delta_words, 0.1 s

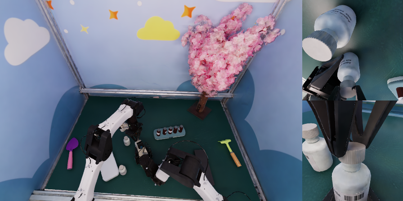R -77 840 382, -40 29 87, 91 -1 43, 37. L -89 776 407, 13 95 -29, 44 21 87, 22. Camera 860, 0 73 68, 100 0 0

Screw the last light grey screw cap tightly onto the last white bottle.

R right 0 tipaway 0 close 37 L right 1 down 3 tipaway 4 cw 29 tipright 9 close 22
